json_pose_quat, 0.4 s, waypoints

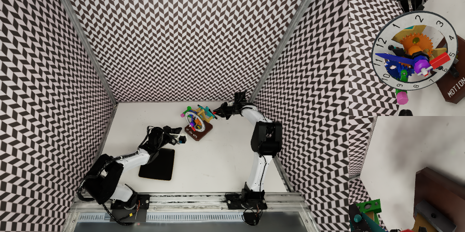R 517 -214 130, 44 63 -64, -46 -45 -76, 16. L 339 38 191, 67 -72 -19, -48 -22 -85, 0. Camera -120 56 881, 63 1 -78, 0 -100 -2
{"right": {"position": [0.517, -0.214, 0.130], "rotation": [0.413, -0.846, 0.323, -0.101], "gripper": 0.016}, "left": {"position": [0.339, 0.038, 0.191], "rotation": [0.072, -0.460, 0.619, -0.632], "gripper": 0.000}}

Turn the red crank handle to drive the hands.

{"right": {"position": [0.518, -0.214, 0.129], "rotation": [0.413, -0.846, 0.322, -0.102], "gripper": 0.000}, "left": {"rotation": [0.071, -0.461, 0.619, -0.632]}}
